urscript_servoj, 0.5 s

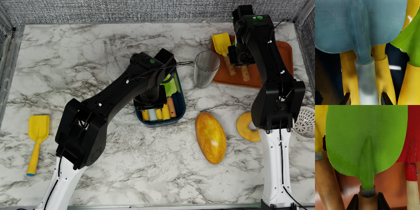R joints 3 153 147 -77 14 2, 531 -318 50, 12 -24 -96, -1 -97 24, 21. L joints -37 140 122 -73 1 -42, 373 22 40, -3 2 -100, 11 -99 -2, 33. Camera 8 7 881, 41 -1 -91, -3 -100 0
servoj([0.0489, 2.6754, 2.5595, -1.3443, 0.2410, 0.0303]) # right
rq_move(196) # right
servoj([-0.6393, 2.4465, 2.1295, -1.2763, 0.0153, -0.7406]) # left
rq_move(162) # left

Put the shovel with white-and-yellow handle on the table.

servoj([0.0453, 2.7274, 2.5810, -1.3461, 0.2405, 0.0457]) # right
rq_move(255) # right
servoj([-0.6424, 2.4150, 2.0831, -1.2428, 0.0190, -0.7441]) # left
rq_move(165) # left
